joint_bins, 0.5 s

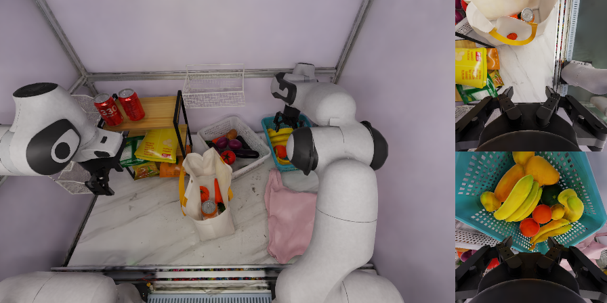R joints -5 45 -2 -69 6 98 -12, 675 -362 144, -27 12 -95, -65 -75 9, 83. L joints -2 -47 -3 -153 -2 106 43, 304 277 339, 0 0 -100, -100 1 0, 76. Camera -33 -81 881, 63 1 -77, -1 -100 -2

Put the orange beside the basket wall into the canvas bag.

129 128 127 128 129 128 128 248 128 128 128 128 128 128 128 230
